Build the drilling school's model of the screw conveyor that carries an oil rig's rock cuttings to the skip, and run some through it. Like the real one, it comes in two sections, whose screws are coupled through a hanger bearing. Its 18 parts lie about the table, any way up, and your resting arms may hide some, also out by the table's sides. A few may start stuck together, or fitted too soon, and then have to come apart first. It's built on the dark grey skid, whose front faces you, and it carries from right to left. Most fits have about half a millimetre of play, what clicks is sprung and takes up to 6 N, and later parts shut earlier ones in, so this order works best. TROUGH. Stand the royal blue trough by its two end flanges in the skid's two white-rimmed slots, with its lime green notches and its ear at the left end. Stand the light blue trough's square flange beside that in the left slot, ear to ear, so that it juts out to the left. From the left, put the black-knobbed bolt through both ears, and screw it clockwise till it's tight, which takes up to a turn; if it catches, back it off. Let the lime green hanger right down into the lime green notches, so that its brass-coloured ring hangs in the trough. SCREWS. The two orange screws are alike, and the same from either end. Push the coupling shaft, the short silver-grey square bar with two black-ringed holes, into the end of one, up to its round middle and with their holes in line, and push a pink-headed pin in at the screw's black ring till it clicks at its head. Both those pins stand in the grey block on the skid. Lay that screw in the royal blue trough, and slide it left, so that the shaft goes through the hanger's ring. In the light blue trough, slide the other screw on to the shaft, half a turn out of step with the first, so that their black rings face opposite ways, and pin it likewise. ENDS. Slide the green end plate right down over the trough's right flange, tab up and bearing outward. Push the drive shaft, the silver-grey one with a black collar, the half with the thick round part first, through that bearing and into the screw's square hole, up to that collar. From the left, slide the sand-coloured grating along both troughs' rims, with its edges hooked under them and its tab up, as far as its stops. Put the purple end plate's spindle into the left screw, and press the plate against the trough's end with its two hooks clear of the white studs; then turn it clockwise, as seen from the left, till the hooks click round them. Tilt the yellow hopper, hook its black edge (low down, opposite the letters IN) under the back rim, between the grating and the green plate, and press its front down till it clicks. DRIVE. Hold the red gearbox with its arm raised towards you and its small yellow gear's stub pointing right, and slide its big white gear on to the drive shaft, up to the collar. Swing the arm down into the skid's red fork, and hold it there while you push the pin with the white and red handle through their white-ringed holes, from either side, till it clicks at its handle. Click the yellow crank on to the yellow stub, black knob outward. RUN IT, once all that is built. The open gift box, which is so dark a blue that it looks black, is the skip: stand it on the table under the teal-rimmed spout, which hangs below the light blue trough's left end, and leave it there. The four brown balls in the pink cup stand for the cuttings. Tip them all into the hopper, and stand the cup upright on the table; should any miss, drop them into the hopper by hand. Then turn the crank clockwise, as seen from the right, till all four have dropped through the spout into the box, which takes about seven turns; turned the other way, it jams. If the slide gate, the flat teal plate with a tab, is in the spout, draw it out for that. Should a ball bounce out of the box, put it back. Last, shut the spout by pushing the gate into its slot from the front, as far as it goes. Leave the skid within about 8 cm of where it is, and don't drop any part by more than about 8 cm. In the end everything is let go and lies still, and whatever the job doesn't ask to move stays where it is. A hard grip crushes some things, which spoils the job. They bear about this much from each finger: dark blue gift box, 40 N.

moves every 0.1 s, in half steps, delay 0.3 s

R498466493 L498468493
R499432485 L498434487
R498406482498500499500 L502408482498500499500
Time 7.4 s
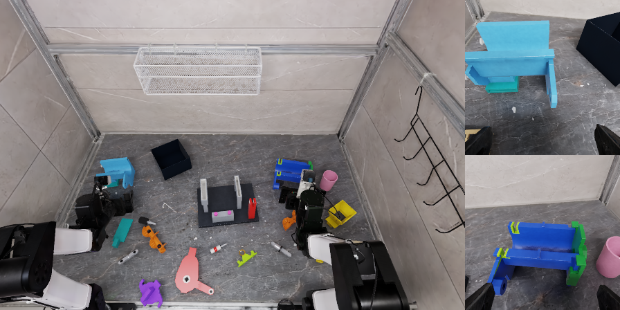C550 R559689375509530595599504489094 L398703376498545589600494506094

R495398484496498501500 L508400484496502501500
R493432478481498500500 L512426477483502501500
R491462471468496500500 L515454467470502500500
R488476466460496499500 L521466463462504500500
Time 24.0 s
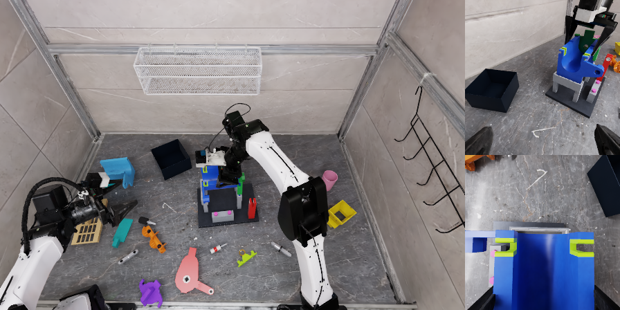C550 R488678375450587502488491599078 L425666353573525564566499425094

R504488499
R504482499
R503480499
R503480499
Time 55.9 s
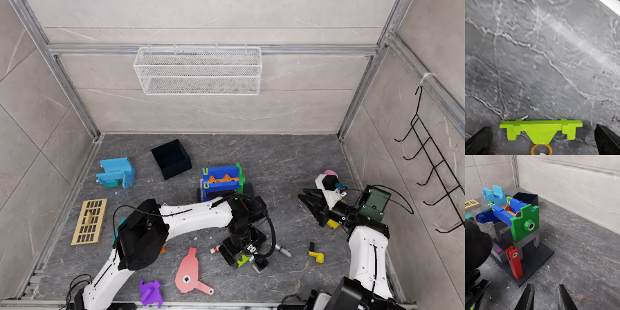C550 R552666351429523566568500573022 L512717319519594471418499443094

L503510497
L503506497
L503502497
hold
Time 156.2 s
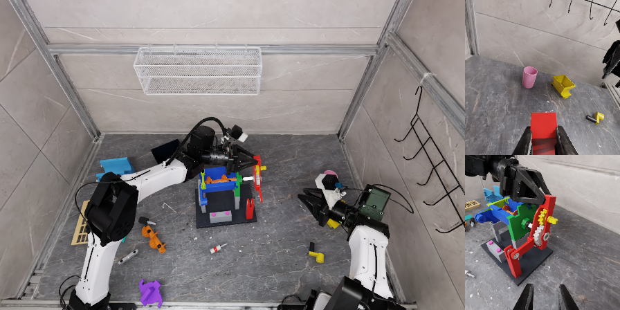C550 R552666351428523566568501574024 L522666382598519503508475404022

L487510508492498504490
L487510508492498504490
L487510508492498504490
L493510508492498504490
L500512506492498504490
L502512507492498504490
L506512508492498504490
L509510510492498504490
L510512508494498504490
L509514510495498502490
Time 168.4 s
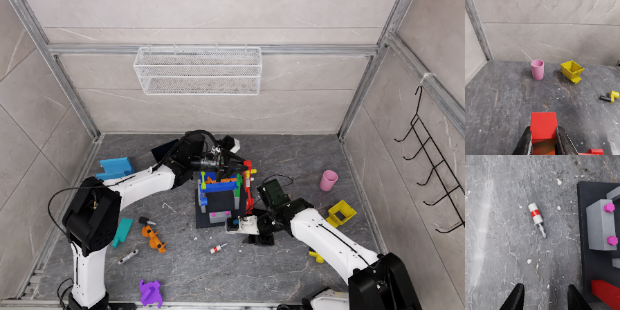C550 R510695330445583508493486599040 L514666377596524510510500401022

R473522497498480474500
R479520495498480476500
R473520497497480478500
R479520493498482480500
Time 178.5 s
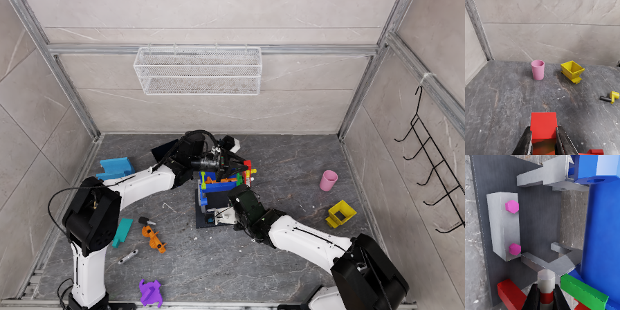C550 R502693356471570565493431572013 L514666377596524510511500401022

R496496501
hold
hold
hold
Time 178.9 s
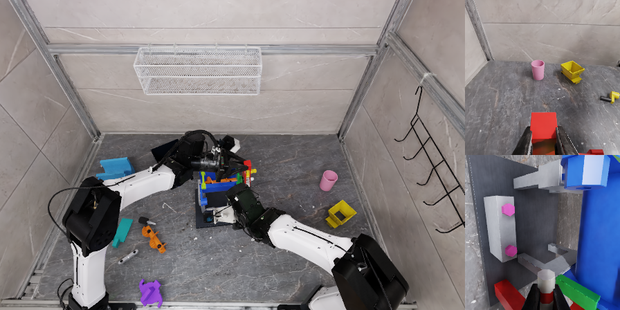C550 R501692356470570566493430571013 L514666377596524510511500401022

hold
hold
R503504503
R506504506
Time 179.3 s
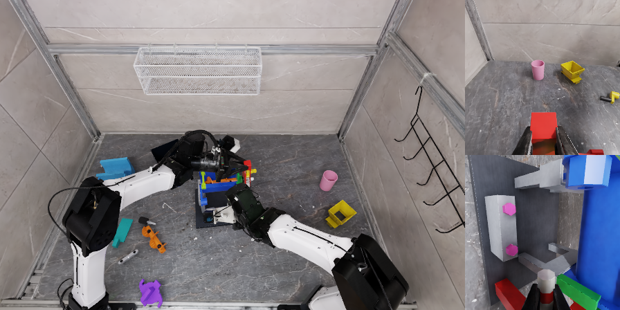C550 R501692356471570565492430571013 L514666377596524510511500401022

R511506506
R511506504
R513506505
R516506503
R516506501
R519506500
R523506500
R528504499503500499490
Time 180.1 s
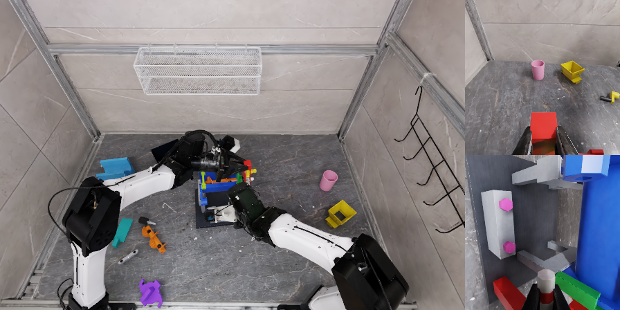C550 R502692357472570566493430571013 L514666377596524510511500401022

R523500500
R519502500
R515502501
R515502501
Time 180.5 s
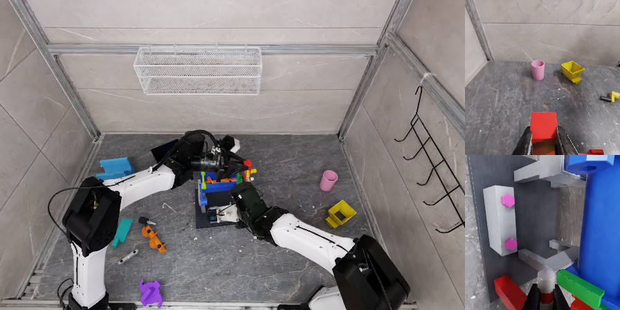C550 R504692357471571565493431572013 L514666377596524510511500401022

R515502501
R515502499
R513502500
R509500499
R503500499
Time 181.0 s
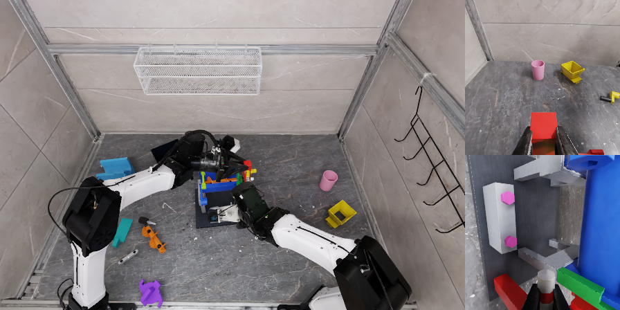C550 R504692357471570565492431572013 L514666377596524510511500401022

hold
hold
hold
R511500499 L497500503
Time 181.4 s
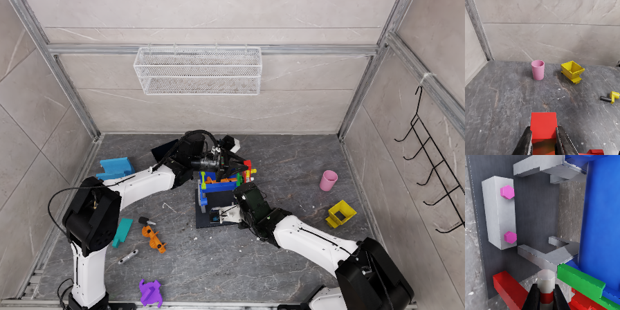C550 R505692357471570566492430571013 L514666377597524510511500401022

R516500501 L494502506499498502490
R523500501 L494502506
R525500502 L494504506
R521502501499502496490 L494504504
R527504503498506493490 L494504504
R525508502499508491490 L494504504
R528510503498510489490 L494506504
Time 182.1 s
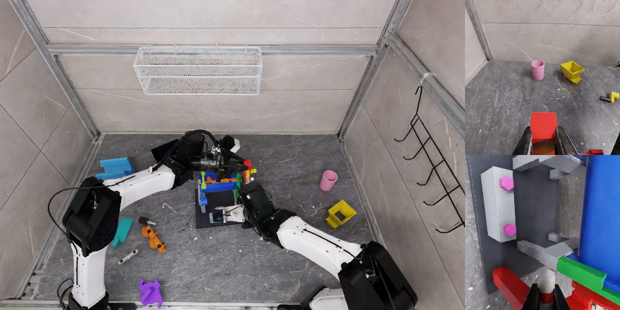C550 R508692357470569566493430571013 L514666377597524510511500401022

R528508503499510489490 L497504501
R526508505499510489490 L503502497
R526506505499510491490 L503500497
R526506505499510491490 L504500495500502500490
R520504503499508491490
R514502503500506494490
R508502501499504496490
R503500499499502497490
R497500497498500499490
R495500496
R496498499
R497498497
R497498497
R496498499
R497500497
R496498499
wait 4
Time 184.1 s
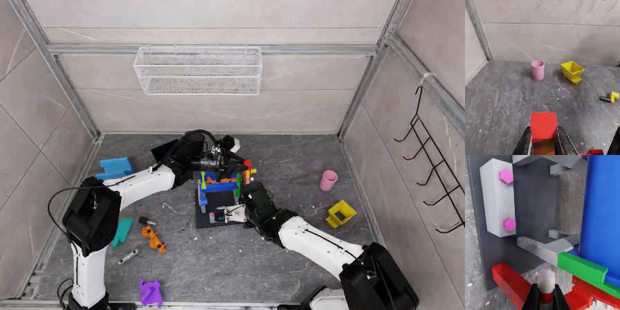C550 R509692357471570566492430571013 L514666377597524510511500401021

hold
R500500500500500500514
R500500500502500501514
R500500500502500501512
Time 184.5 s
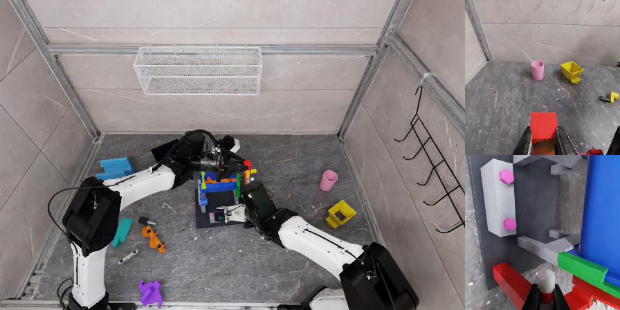C550 R509692357471570565493430571013 L514666377597524510510500401021

R494498500
R491498501
R492498499
R492498499
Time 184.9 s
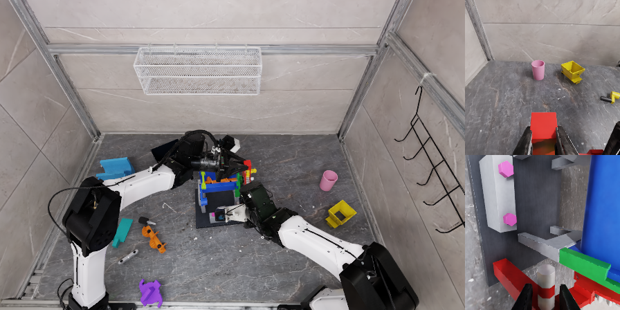C550 R510692357473571566492431572025 L514666377596524510511500401022

R494498500
R501486485
R508474471
R512472464
R515480461
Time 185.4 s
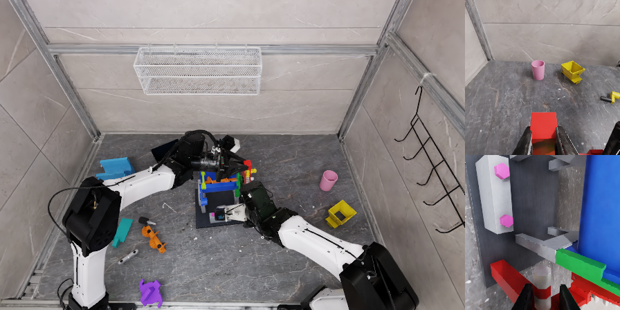C550 R510691358473570566493430571025 L514666377596524510511500401022

R519492462491500495500
R519500462490500492500
R533512467483516494540
R542522470477530499540
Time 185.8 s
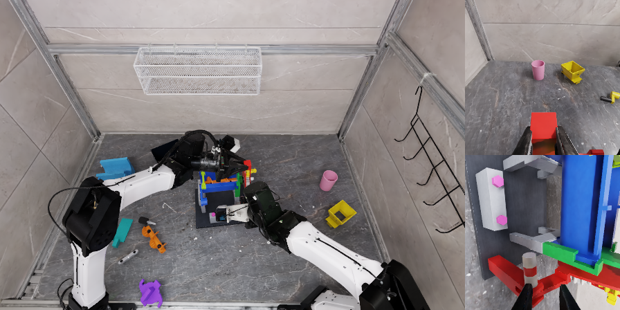C550 R510684354469566569495427568025 L514666377596524510511500401022

R553530474474544502530
R558528478474550502509
R558524478473552504505
R560522478475554504500
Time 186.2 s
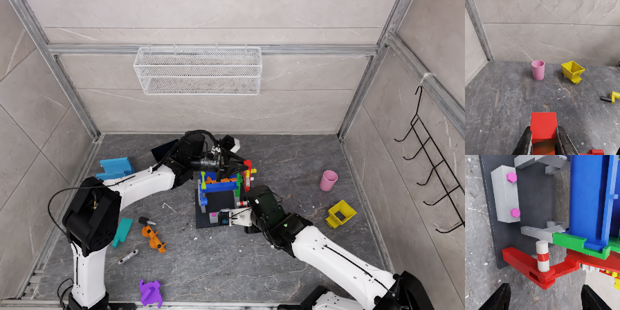C550 R513684350471569567497430571065 L514666377596524510511500401022

R560518478475556504500
R562518479475556504500
R562518479475556504500
R565522478473556504500
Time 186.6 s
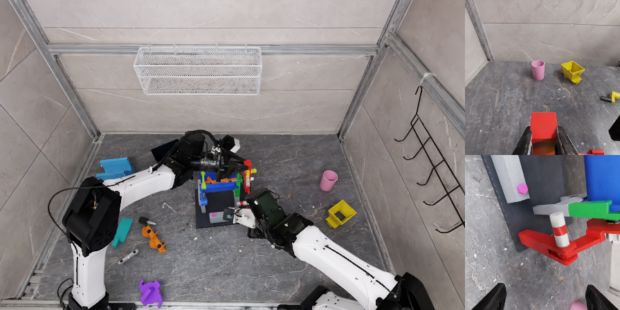C550 R520688346485577562519440578073 L514666377596524510511500401022

R565526476472556503500
R564526473472556501500
R564526473472556501500
R562526473472556501500
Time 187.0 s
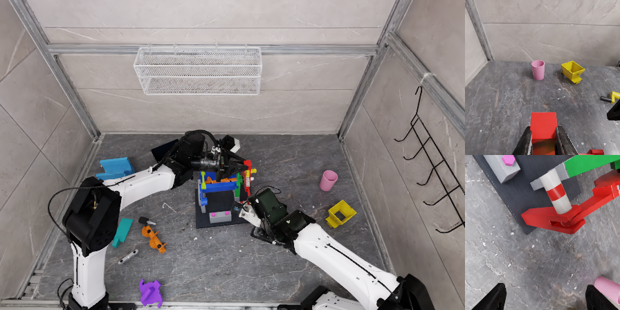C550 R526689344494582557538449577073 L514666377596524510511500401022

R563524471472556501500
R561524470472554503500
R560524468472554503500
R558524467469552504500
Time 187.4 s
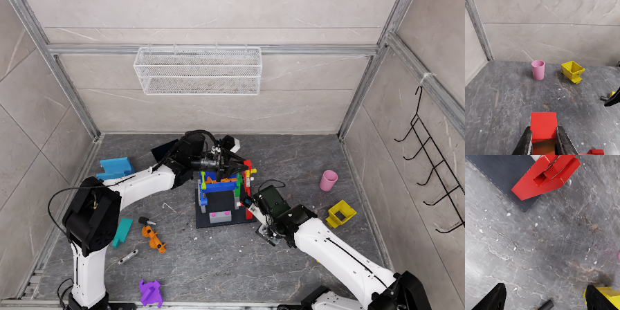C550 R535693341506588546562460568073 L514666377596524510511500401022

R554524466469550504500
R552522465468550506500
R549522462468550506500
R549522462468550506500
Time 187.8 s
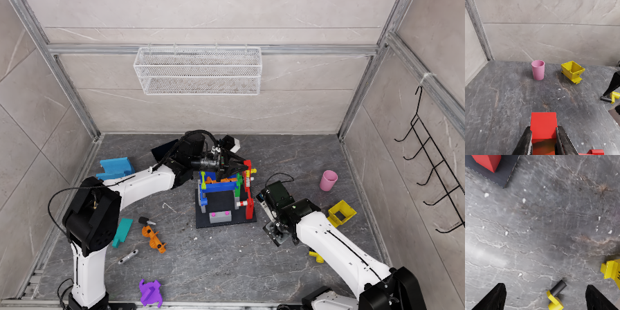C550 R542696339513592536577468555073 L514666377596524510511500401022

R547520461468550506500
R547520461468548506500
R545518460468548506500
R546518459468548508500
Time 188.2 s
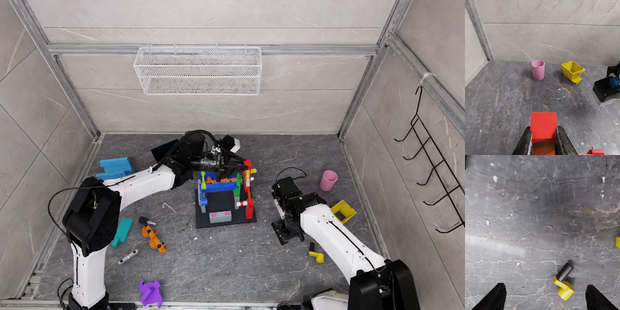C550 R550699336516597520592478533073 L514666377596524510511500401022

R544518458468548508500
R544518458468548508500
R527512463473532505500
R525510464473530505500
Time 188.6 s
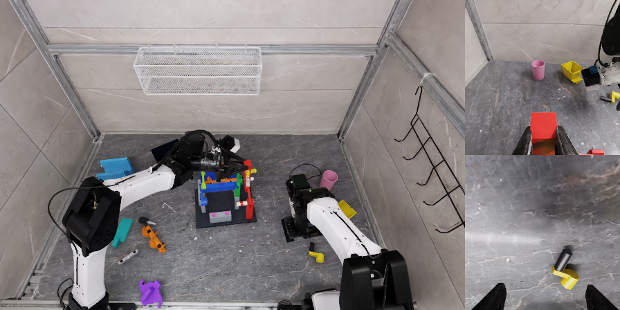C550 R558702333515599506598484510073 L514666377596524510511500401022

R522508465475528506500
R526508467475530506500
R517506468477520505500
R513504468478516503500
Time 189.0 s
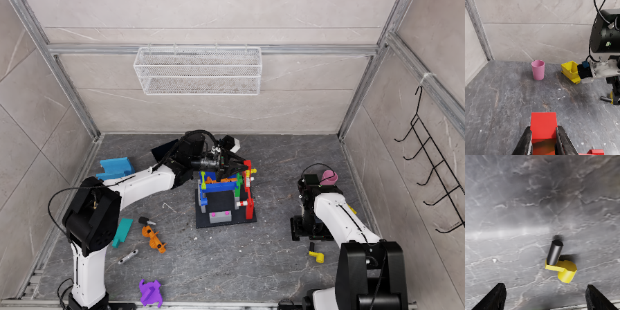C550 R562704331513599496599487495073 L514666377596524510511500401022

R512504470478516503500
R517504470477518505500
R517504468477518505500
R515504467477518505500
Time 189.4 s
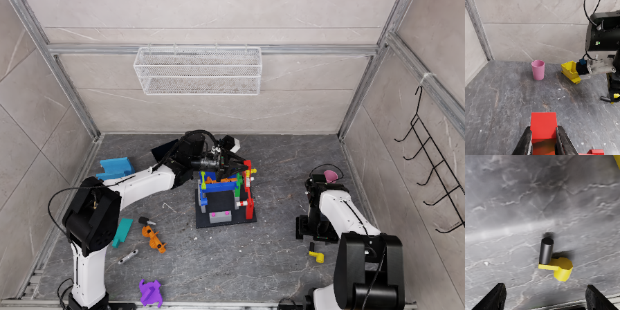C550 R566705330509599490598489482073 L514666377596524510511500401022

R510502470479514506500
R505500472482510504500
R501498473482504502500
R498498474484502503500
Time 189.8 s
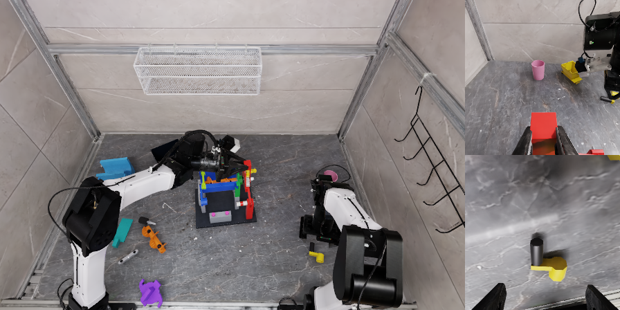C550 R568706329507599486596490474073 L514666377596524510511500401022

R498498474484502503500
R500498475484502503500
R500498477485502501500
R500498481489500502500
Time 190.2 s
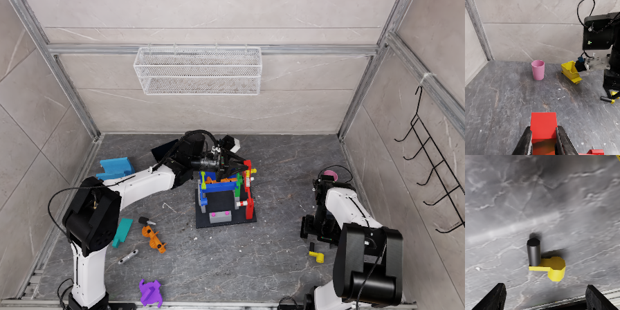C550 R569706329506599485595490471073 L514666377596524510511500401022

R500498487493500502500
R500498494
hold
hold
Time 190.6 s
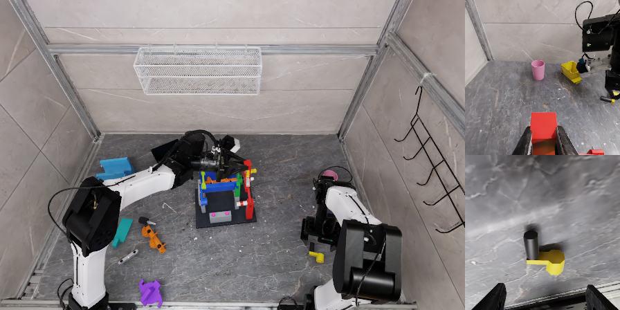C550 R569706326504598479595489471073 L514666377596524510511500401022

hold
hold
R500520500499496497488
R499534497497496497488
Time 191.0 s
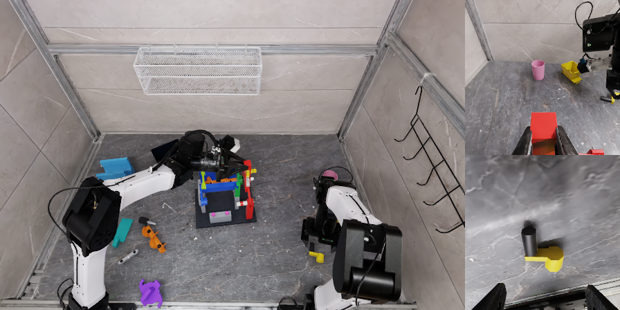C550 R569706325504597477595489471073 L514666377596524510511500401022

R499540496495494496493
R501542492
R502536494
R504532495
